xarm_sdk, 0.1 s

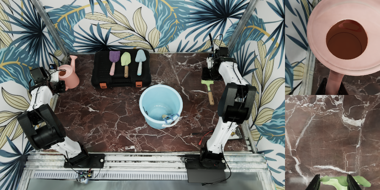R 453 -364 110, 36 3 -93, -3 -100 -5, 41. L 380 472 143, 62 12 -78, 7 -99 -10, 16. Camera -141 -10 940, 50 2 -87, 1 -100 -2
right.set_servo_cartesian([452.7, -363.8, 110.5, -177.1, -20.8, -2.5])
right.set_gripper_position(373)
left.set_servo_cartesian([380.3, 471.6, 142.7, -173.0, -38.4, -0.1])
left.set_gripper_position(144)

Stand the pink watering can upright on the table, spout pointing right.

right.set_servo_cartesian([458.8, -375.9, 101.5, -178.5, -21.9, -6.1])
right.set_gripper_position(238)
left.set_servo_cartesian([379.2, 472.4, 140.7, -172.9, -38.3, 0.2])
left.set_gripper_position(0)
